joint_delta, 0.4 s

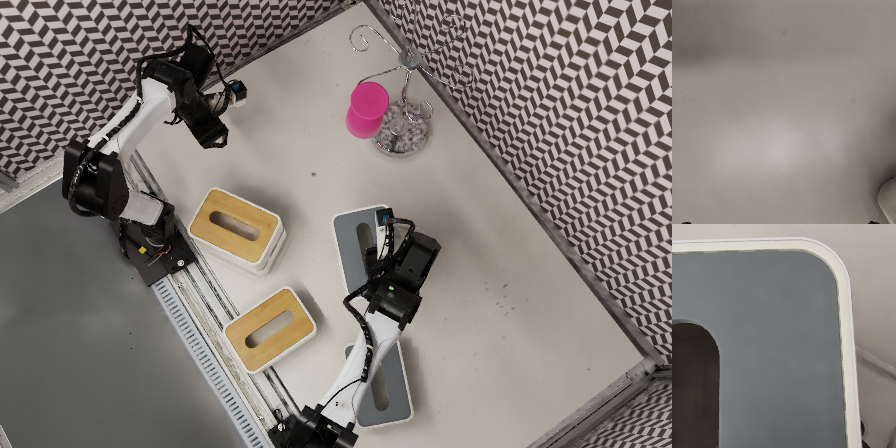R joints 27 101 91 -46 -21 -35, 375 -45 197, 29 55 -78, 92 -39 7, 46. L joints 30 79 62 -69 12 30, 222 395 123, 16 -14 -98, 0 -99 15, 68. Camera 139 -219 1380, 15 22 -96, 83 -56 0

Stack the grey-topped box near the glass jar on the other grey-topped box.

R422405398492441413455 L500500500500500500501
